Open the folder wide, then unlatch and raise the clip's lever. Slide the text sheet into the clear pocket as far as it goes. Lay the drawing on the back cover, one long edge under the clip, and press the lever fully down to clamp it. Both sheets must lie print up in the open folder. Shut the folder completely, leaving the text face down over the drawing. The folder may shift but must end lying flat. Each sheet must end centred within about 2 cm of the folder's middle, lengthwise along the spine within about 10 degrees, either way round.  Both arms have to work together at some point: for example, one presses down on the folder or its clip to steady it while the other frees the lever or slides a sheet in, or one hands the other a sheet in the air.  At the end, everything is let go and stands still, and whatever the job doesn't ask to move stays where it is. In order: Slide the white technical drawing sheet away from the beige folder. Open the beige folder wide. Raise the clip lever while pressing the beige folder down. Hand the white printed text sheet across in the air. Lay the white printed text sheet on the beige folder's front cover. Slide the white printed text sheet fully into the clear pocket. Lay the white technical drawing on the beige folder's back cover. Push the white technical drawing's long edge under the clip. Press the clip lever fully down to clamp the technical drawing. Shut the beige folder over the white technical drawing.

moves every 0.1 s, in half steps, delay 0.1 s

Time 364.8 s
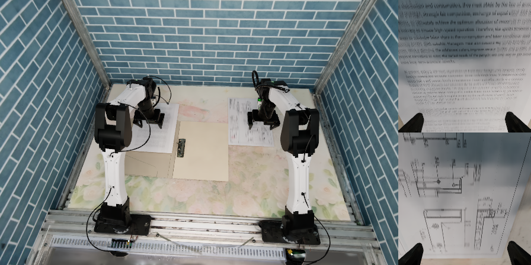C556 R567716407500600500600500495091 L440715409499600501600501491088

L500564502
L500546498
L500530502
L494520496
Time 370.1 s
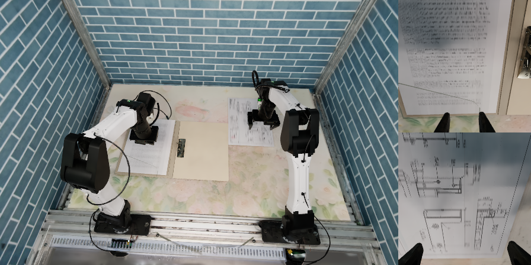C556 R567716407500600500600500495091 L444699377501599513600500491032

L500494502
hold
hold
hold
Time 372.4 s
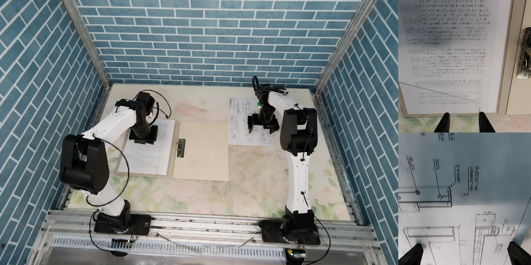C556 R569724407499600497600501494091 L444699377501599514600500491032

R499584486494500500500
R499588486492500501500
R501592486492500499500
R501596484490500499460
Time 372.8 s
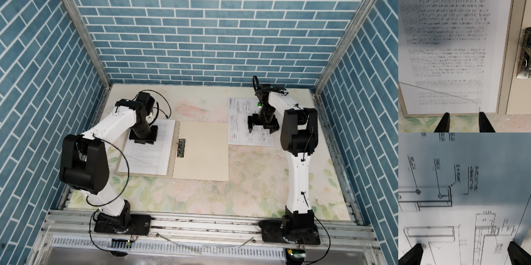C556 R569724407499600499600501494091 L444699377501599514600500491032

R499598482490500499460
R500598476486500499460
R502600470484500499460
R500596468484500499460
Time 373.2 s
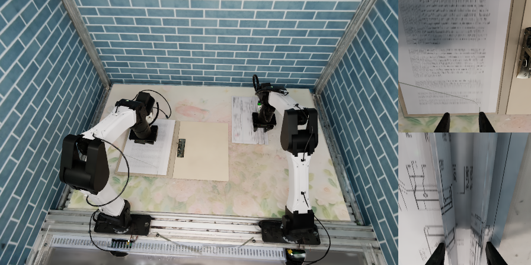C556 R569724409499600502600501494034 L444699377501599514600500491032

R501596462480500499475
R501596460480500499481
R501596460480500499481
R501596460480498499481
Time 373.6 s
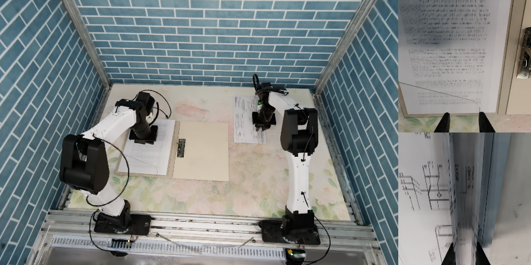C556 R568724410499600504600501493019 L444699377501599514600500491032

R501596460480498499490
R501600460480498499490
R501604460480500499490
R501606460480498499490
R500500500500500500490
hold
R500504496
R500506498
R500506498
R500506498
R500506498
R500506498
R500506498
R500506498
R500504498
R500504498
R500504498
R500504498
R500504498
R500504498
R500504498
R500504498
R500504498
R500504498
R500504498
R500504498
R500504498
R500504498
R500504498
R500474498 L517500507498500500500
R500444498 L531500516494500500500
R493422492 L544502521492498501500
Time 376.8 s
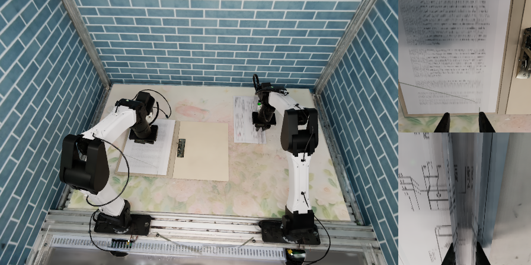C556 R568724410499600504600501493019 L444698378501599514600500491032

R487404487 L549508519488498503500
R466416470 L532512506488498503500
R449424457506500500490 L516510497490496503500
R439428454510500501490 L503508490494496502500
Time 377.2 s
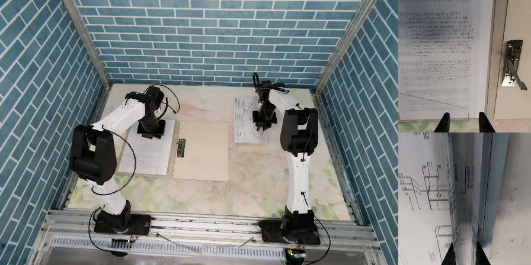C556 R567720406499600498600500493019 L451698383501599513600500491032

R431430457514502501490 L501508490494498502500
R433436463518504503490 L501508492
R438442466518506503490 L502508494
R434444467518506503490 L502508496
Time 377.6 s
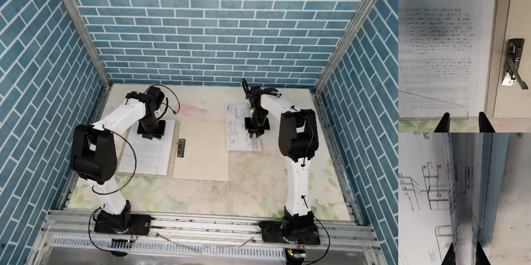C556 R557718395500600495600499495019 L451698382501599511600500492032

R432444467518506505490 L502506496
R434446469518506505490 L500504498
R431446465518506505490
R429448465518508505490
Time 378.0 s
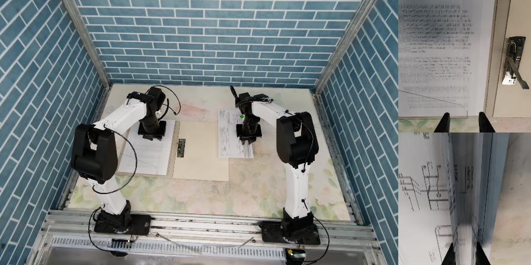C556 R547718386501600495600499496019 L451699382501600510600500492032

R433448465518508505490
R433450465516508505490
R433450463516508505490
R435452464516508505490
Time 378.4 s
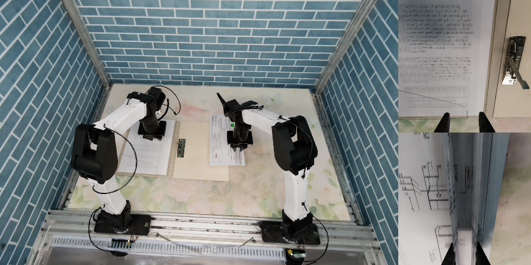C556 R537717378502600496600498496019 L451699382500600510600500492032

R433454461516508505490
R431456461517508507490
R437456464515508507490
R440466478515508507490
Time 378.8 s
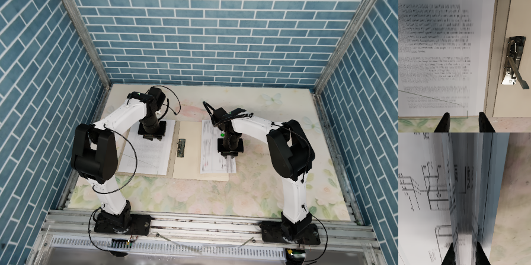C556 R527717369502600497600498497019 L451699382500600510600500492032

R445474494515508507490
R452480501515508507490
R466480506512508505490
R471486512510506505490
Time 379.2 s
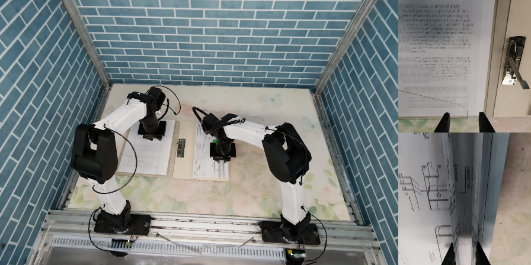C556 R519717365501600499600499495019 L451699382500600510600500492032

R475490514510506503490
R473490516510504503490
R471486516510504505490
R469482518510502505490
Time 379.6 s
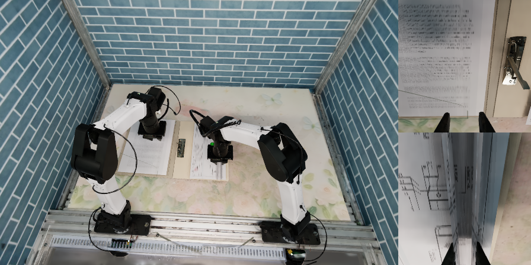C556 R517720364502600499600498494019 L451699382500600510600501492032

R471482518510502505490
R471484516508502505490
R475484512508502505490
R479480510506502506490
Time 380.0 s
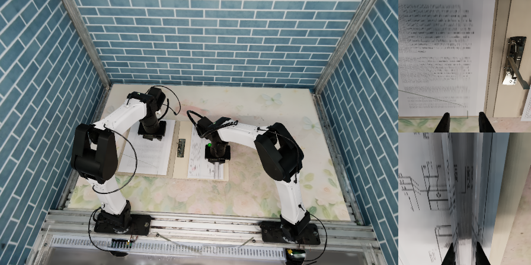C556 R515722366502600501600498493019 L451699382500600510600501492032

R482478505506502506490
R484476505504502506490
R484476505504500506490
R484476505504500506490
R484476505504500506490
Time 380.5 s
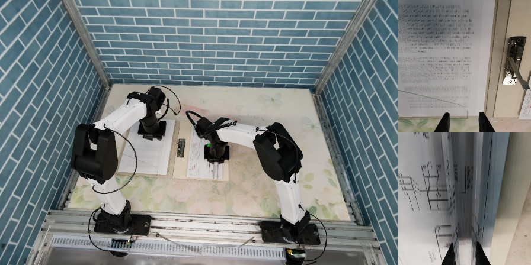C556 R514722366502600502600499493019 L451699382500600510600501492031

R486476505504502506490
R488478505
R494482502
R496484502
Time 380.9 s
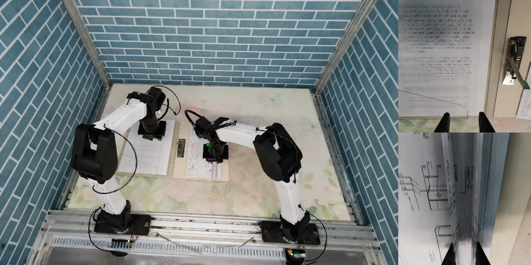C556 R513721366500600502600500493019 L451699382500600510600501492031

R498486502
R498486504
R498488504
R498492502
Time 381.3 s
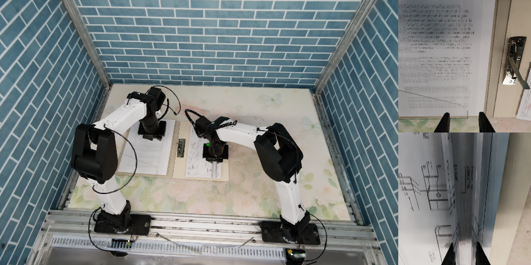C556 R513720366500600503600500492019 L451699382500600510600501492031

hold
hold
hold
hold
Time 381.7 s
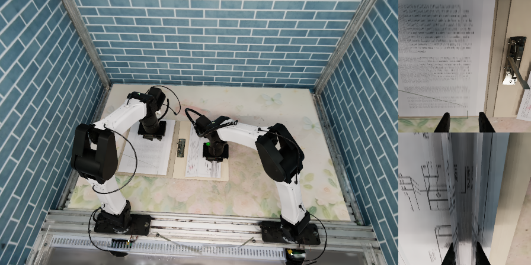C556 R512719366499600504600501492019 L451699382500600510600501492031

R496510498
R492520495
R483522493
R477524494
R476524496
R474524500
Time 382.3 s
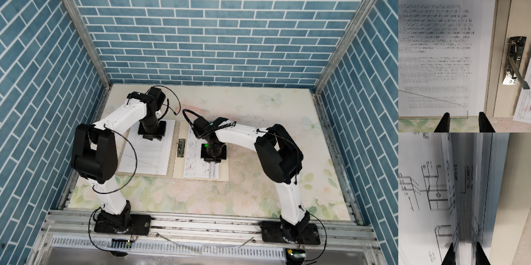C556 R510719366498600505600502493019 L451699382500600510600501492031

R472526504
R474528500496500494490
R486528497493500492514
R498526494493500492510
